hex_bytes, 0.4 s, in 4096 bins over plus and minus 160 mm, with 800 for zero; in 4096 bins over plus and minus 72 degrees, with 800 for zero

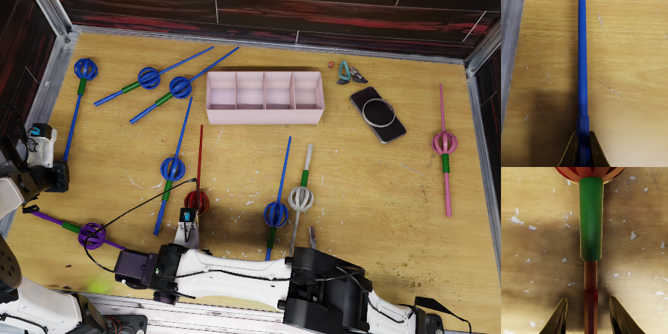R -112 832 144, 2 94 34, 100 0 -5, 40. L -433 829 356, 3 81 58, 100 0 -5, 11. Camera 846, 2 92 40, 100 -2 0

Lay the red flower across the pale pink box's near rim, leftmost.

7FD8028037FF800803E8D7EA80C8047F47FE7F7B61
